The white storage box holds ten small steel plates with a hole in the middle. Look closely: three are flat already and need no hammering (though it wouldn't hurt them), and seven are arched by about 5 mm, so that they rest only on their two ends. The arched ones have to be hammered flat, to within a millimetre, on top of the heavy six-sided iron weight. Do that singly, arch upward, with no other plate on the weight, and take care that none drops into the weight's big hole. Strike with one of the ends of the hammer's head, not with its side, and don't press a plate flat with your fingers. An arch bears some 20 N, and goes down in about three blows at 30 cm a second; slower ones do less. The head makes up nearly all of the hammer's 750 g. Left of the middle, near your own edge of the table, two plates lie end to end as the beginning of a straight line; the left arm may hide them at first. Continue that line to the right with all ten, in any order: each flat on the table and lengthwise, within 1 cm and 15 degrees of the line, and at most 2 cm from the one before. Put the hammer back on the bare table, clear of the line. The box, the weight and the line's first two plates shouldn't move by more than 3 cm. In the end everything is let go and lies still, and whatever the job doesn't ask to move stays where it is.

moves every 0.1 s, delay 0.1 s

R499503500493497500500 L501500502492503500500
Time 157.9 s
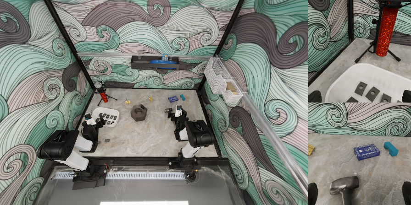C551 R553692385498513599600498503094 L394692364469511595595496531094

R498506499486494500500 L502500503485506500500
R496506500481491501500 L504498505479509500500
R495508501478490501500 L506505506474512500500
R493519499473489501500 L508522504466514499500
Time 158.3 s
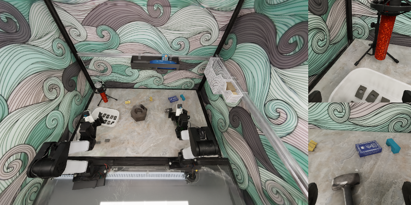C551 R553689385493523597600500508094 L394684366473517595596499527094

R492526495470488500500 L509531501463514499500
R493525493470488500500 L510528498463514499500
R493521492471488500500 L511522496465515499500
R492517492472488501500 L511516495467515499500
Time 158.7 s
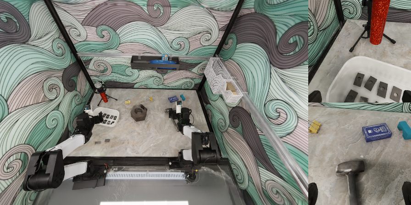C551 R552695385484548586599503516094 L395688369484545588599505516094

R492515491473487501500 L510514494468514499500
R492517490472487502500 L510517493467514499500
R493519489472488502500 L509517492467514498500
R494515488479490502500 L508515491467514498500
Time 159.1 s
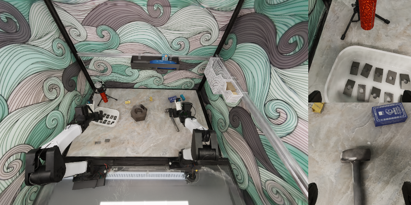C551 R551697386476567571597509525094 L397688371493567574600508502094

R495510489487493502500 L508512490468514498500
R496506490492496501500 L509510489469514498500
R496502495496497501500 L509509487469513498500
R497498499498498501500 L508508486469513498500
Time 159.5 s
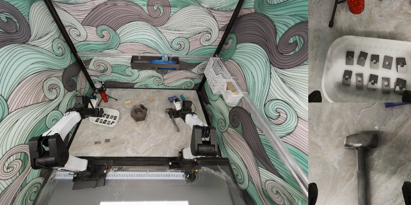C551 R550701382473574562595512527094 L398689373500584554599507489094

R497496501 L508507486469513497500
R498496502 L508507484476510497500
R498497502 L508507482483507497500
L507506480489505497500
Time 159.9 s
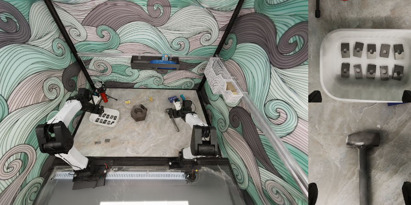C551 R549700383472574561595513529094 L398690373504594534598503480094

L506502487493503498500
L505500492496502498500
L505499495497502498500
L503499497498501498500
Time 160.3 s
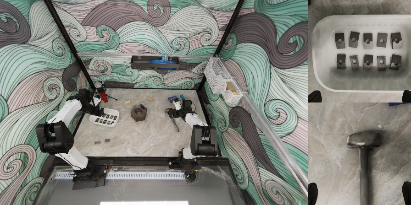C551 R549700383471574561595513529094 L399691370505595529598501478094

L502499499
hold
hold
hold
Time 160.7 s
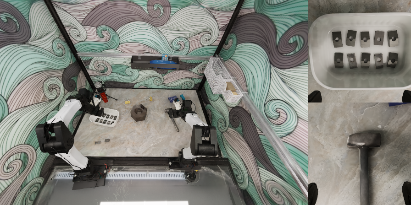C551 R549700383471574561595513529094 L400690370507596528597500477094

hold
hold
hold
R497510508501501500460 L503509509499499500460
R494522516501501500460 L507517517498499501460
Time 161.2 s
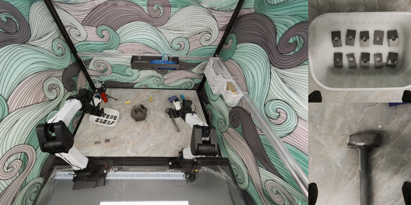C551 R549700383471574561595513529076 L400691370507596528597500477076

R493531523501502500469 L509526523497498501460
R492534525501503500489 L512528525497497502475
R494533524503504500494 L509528524498495502484
R496531522505505500500 L506526522499494503500
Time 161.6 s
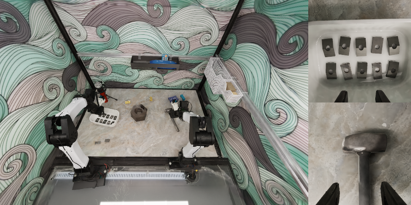C551 R547713389471576558595515528045 L404701376508597522597498476031

R499519516505504499500 L502518515500495503500
R500508509505503499500 L500518511501496503500
R501501503504503499500 L499518509502496502500
R501501500502502499500 L499521507502497502500
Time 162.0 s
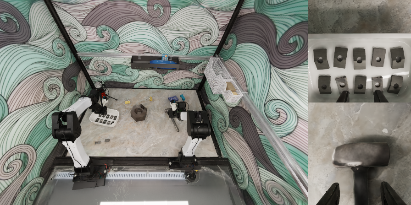C551 R546717394472574561595514527045 L405706380506597522598498479031

R501504497 L499520503500497502500
R501505495 L499521499499498502500
R500505495 L499518498499498502500
R500504496 L499518497499498502500
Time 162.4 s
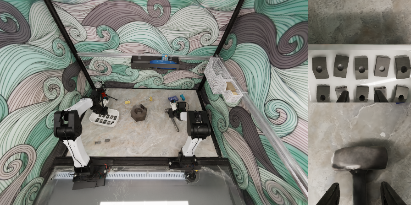C551 R546717393473574562596513526045 L405710382506597523598499479031

L499518496499498502500
L499518496499498502500
L499517496499498502500
L499517497498498502500
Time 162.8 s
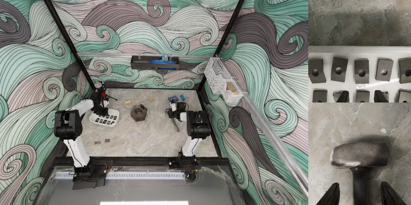C551 R546718393474574562596513526045 L405714382506597524598499479031

L499515497498498502500
L499512496498498502500
L500509495499498502500
L500508495499498502500
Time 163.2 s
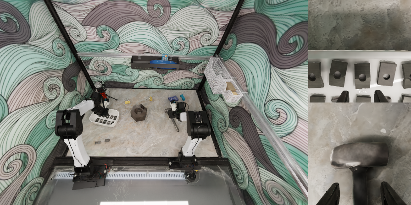C551 R546718393474574562596513526045 L405716382506597524598499479031

L499508494498498502500
L499506495498498502500
L499505496
L500504497
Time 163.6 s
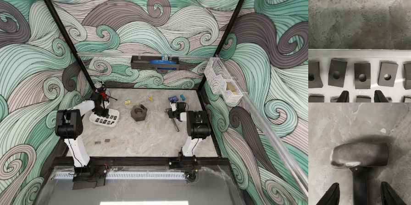C551 R546718393474574562596513526045 L404717382505597523598500480031

L500503498
L500502499
hold
hold
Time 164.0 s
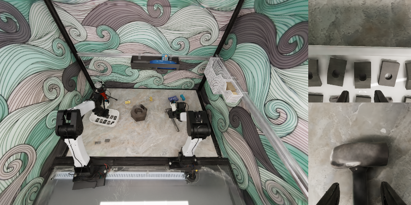C551 R546718393474574562596513526045 L404717381504597522598500481031

R499502501 L502506505
R497504502 L503511509
R497505502 L503510510
R497509504 L502506511
R498513505 L501500512504500500500
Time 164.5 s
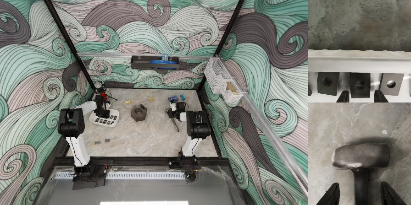C551 R546717393473573563596512526045 L405723381504598518598499481031

R499516505 L500498512505500500500
R499513505 L500498510504500500500
R499510506 L500502507
R499509507 L500504504
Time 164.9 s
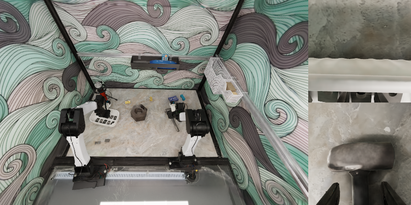C551 R545721394473574562596513526045 L405723383504598522598500481031

R498511507 L500506503
R499510506 L500505502
R499506506 L500504501
R500503505 L500503500
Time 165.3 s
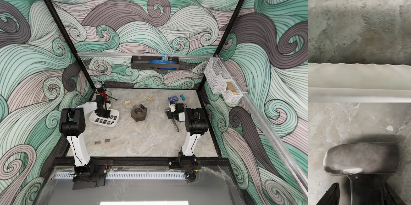C551 R545723394473574562596513526045 L405724384504597523598500481031

R500503504 L500503499
R500503504 L500503499
R500504504 L500503499
R500503503 L500503499
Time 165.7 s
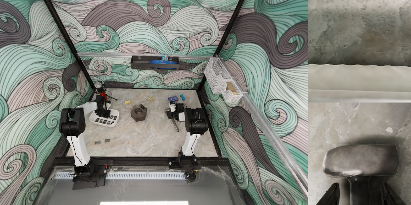C551 R545723395473573562596513526045 L405724384504597523598500481031

R500503502 L500503499
R500503500 L500503499
R501503499 L500503499
R500503498 L500503499
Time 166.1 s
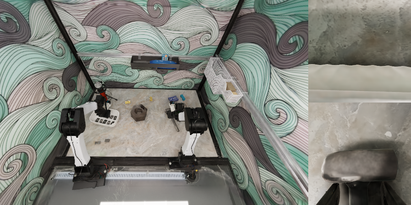C551 R545723396473573563596512526045 L405724384504597523598500481031

R500503498 L500503499
R500503498 L500503499
R500503498 L500503499
R501503498 L500503499
R501503498 L500503499
R500505498 L500503499
R500508498 L500503499
R501507497 L500503499
R501507497 L500503499
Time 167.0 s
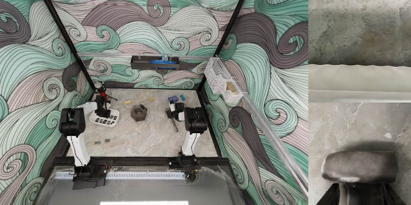C551 R545723397473573563596512526045 L405724384504597523598500481031

R501507495 L500503499
R501507495 L500503499
R501507495 L500503499
R501507495 L500503499
R501507495 L500503499
R501507495 L500503499
R501507495498500500460 L500503499499500500482
R501508495498500500460 L500503499499500500482
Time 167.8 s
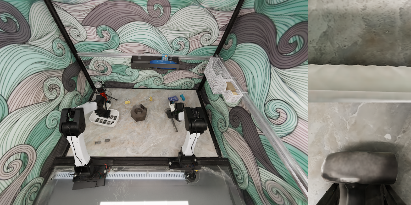C551 R544724397473573563596513526024 L405724384504597523598500481023

R500506495498499501477 L500503498499500500490
R502506496498500500481 L500503497499500500492
R503506496498500500481 L500503497499500500492
R502506496498500500481 L500503497499500500492
R501486495 L500482493
R499466495499499499490 L501460489
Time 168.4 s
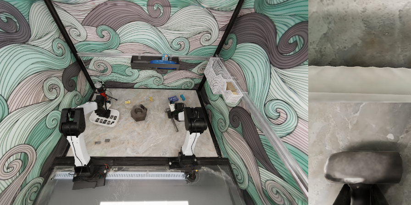C551 R544724397473573563595513527020 L405724384504597524598500481022

R499462494503496497490 L501446488499502500490
R498460497509493495490 L502433490501503500490
R496457507518489495490 L501425498505505500490
R493451514526485493490 L510426501506508500490
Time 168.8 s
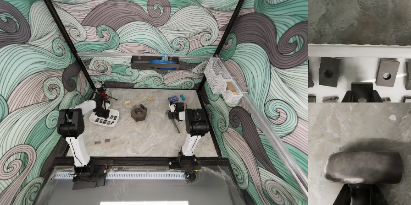C551 R545723390475579555595511528020 L405715380504598518598499480022

R491445517531481492490 L520433498505512500490
R490439521535479492490 L534449497504513499490
R488434525539477492490 L543461496504513499490
R488434528536481495490 L532468498504509499490
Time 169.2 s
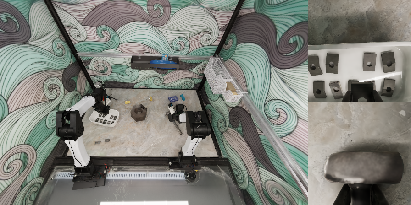C551 R545723387473578557591501542020 L413705380506598518595500470022

R488435531533485498490 L516469501506505498490
R489435534531490501490 L503469505507502498490
R490435534530492503490 L498470506507500498490
R491436534529493503490 L498470506507500498490
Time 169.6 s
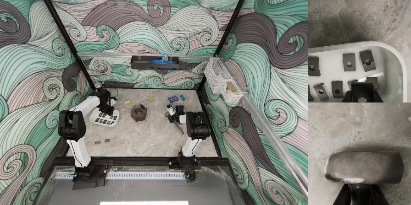C551 R544723386472577557587496549020 L419705379506598516594500466022

R491436534529493504490 L498470507507500498490
R489432533534489501490 L514472507507503498490
R489432531537485498490 L529479505506507499490
R490437526537482495490 L542490502503509499490
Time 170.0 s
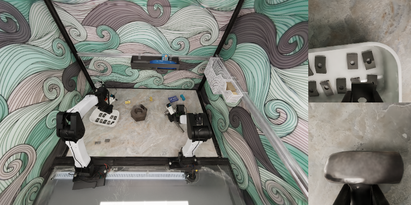C551 R541714389466569564583489555020 L419698381507597522594501465022

R492444521536481493490 L550499500500510499490
R492448517535481491490 L550501500499510499490
R492447516536481491490 L547504502499508500490
R490445516537480491490 L546510501497507500490
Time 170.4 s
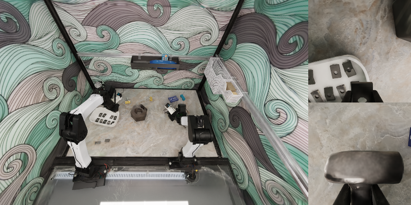C551 R540710389458560568570473566020 L435693381512596525588502453022

R489443517538480491490 L546515500496507501490
R487443516539480491490 L546515499496507501490
R486445513539479491490 L545514500497507501490
R484447511538479491490 L545513500497507501490
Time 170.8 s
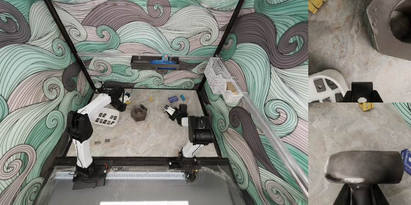C551 R537705389450550570554454571020 L450693381515596523583501444022

R484449509538479491490 L545513500497507502490
R483451507538479491490 L545514500496507502490
R481454505537479492490 L545515499496507502490
R480459503536479492490 L544515498496507503490
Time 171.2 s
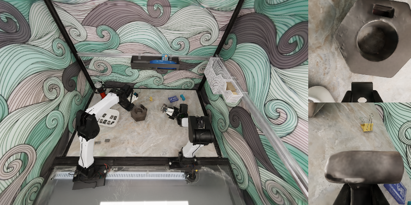C551 R532699389440540569535435568020 L465692383518596523577501436022

R479463502535479491490 L543516497496507503490
R479467501533480491490 L542516497496507503490
R480471500530482492490 L537517496496506503490
R483473501527485494490 L528518495496504504490
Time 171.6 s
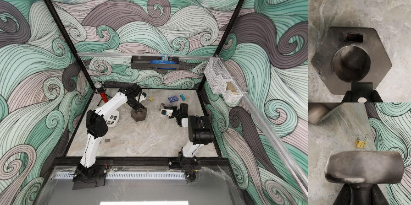C551 R528695388431532565517420557020 L479691383520595522571501430022

R481473500527483494490 L515519494495502504490
R479473500528482493490 L506519495495500504490
R479473500529481493490 L501519496496499504490
R479472501528482493490 L501519498496499503490
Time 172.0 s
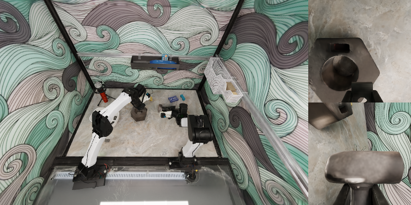C551 R524694386424528559503412547020 L483691382520596520569501428022

R482471504527484495490 L502519499497499503490
R487471506523488497490 L502519499497499503490
R488474506520489498490 L502517499498499503490
R488476505519490498490 L502511499
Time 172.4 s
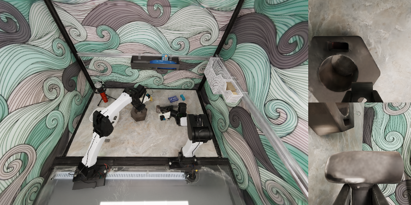C551 R521692385419525553493406534020 L483695382518597518570500428022

R486477504519489497490 L502504499
R485478504519488497490
R488480504515490498490
R492482505512493500490
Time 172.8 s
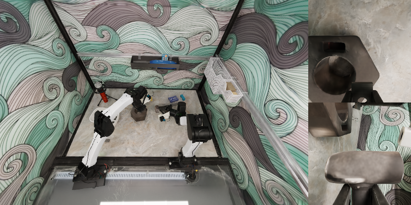C551 R518690384416523549486403522020 L483696382517597518570501428022

R494485505509496501490
R495485505507497502490
R495486506506497502490
R495486506506497502490
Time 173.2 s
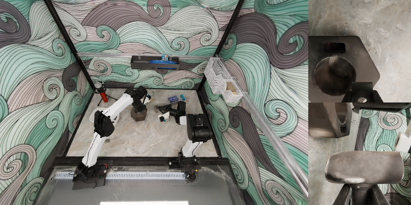C551 R518689384415523548485403519020 L483696382517597518570501428022

R496486506506497502490
R497488504506498502490
R499491503504499501490
R500495502
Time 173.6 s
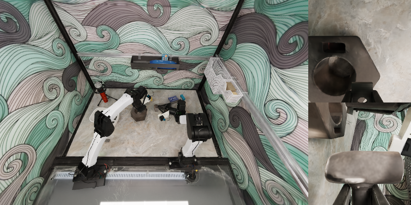C551 R517686385414519546486402514020 L483696382517597518570501428022

R500498501
hold
hold
hold
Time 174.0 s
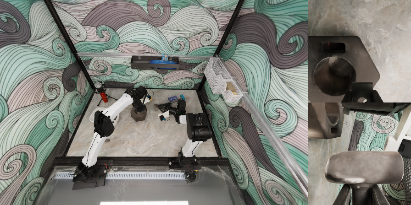C551 R516686385413519546486402513020 L483696382517597518570501428022

L501506499499499500490
L502513499499498500490
L502511499
L503510500500498500490
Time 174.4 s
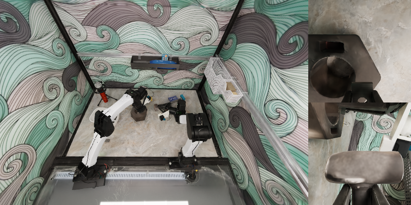C551 R516686385413519546486402513020 L483701381516598516571500429022

L505506501501498499490
L505508500
L504506499500498499490
L504503501
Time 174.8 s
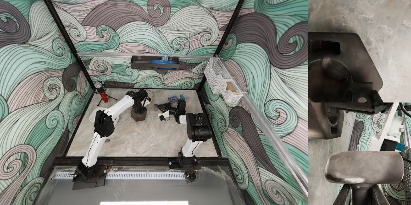C551 R516686385413519546486402513020 L483704380515598515572500430022

L504501502
L504504501
L503506500
L503504500
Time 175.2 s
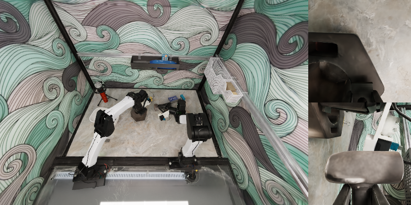C551 R516686386414519547486402514020 L483706381515598515572499431022

L503500501
L503497500
L503497500
L503497500
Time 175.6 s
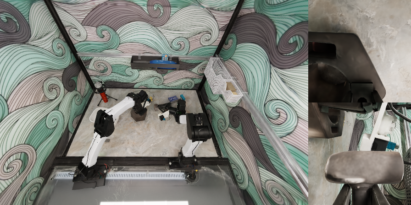C551 R517686386414519547486402514020 L483707381515598515572499431022

L503497500
L503497500
L503497500
L503497501
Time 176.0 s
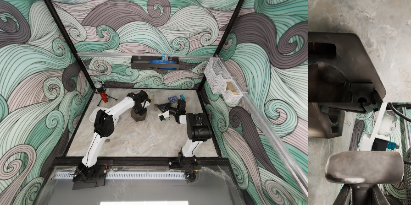C551 R517686386414519547486402514020 L483707381515598516573500431022

L502497501
L501497500
L500498500
L499498499
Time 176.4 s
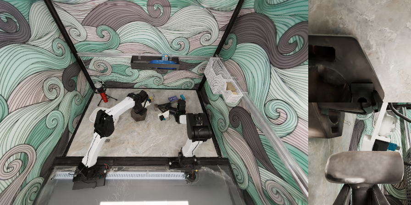C551 R517686386414519547486402514020 L484707381515597517573500431022

L499498499
L499498499
L499498499
L499498499
L499498499
L499498499
L499498499
hold
hold
hold
hold
L500498500
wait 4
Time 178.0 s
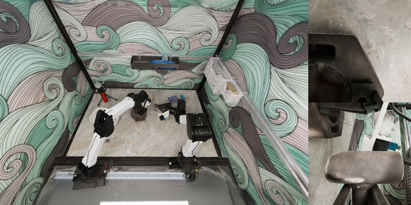C551 R517686386414519547486402514020 L484707381516597517573500431022

hold
L500500501500500500521
L500500501500500500521
L500500501500500500515
hold
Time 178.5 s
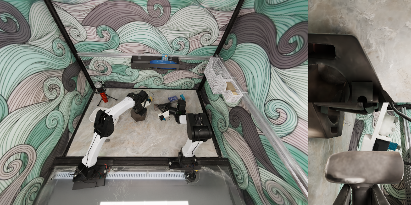C551 R517686386414519547486402514020 L484707381516597517573500431041

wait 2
L500485501
L500470501
L500463502
L488477503
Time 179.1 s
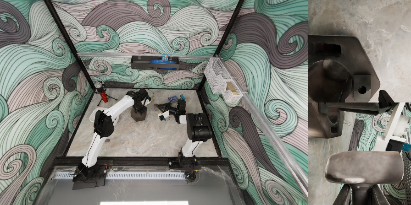C551 R517686386414519547486402514020 L485695383519596522573501431041

L473500502495500504500
R486502499 L461519504492501506500
R472503497 L455520510493501505500
R461504496 L456514514496502503500
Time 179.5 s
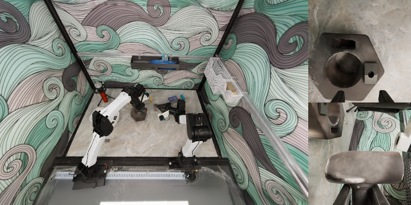C551 R513686385413520546485402514020 L477693385516597519574500433041

R459504498 L460509514498503502500
R476503504500504501490 L476505508499504501500
R482504509500506502490 L479501507500504500500
R483506511500506501490 L481500507501504499500
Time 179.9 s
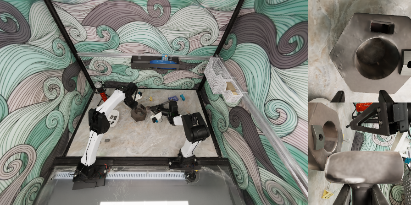C551 R500686380411520541485402514020 L465696389514598516575500434041

R482508512500507501490 L479500507500504499500
R486505510501505501490 L484501507501503499500
R487501510502505501490 L491501505
R491498512503505502490 L498501502501503500500
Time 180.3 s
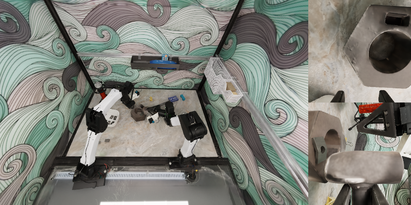C551 R494689380412522541484403517020 L459696391515598516574500433041

R490497513504505502490 L501501501501503499500
R490497513504504502490 L501500501
R490496513504504502490
R491494514505504502490 L502500500
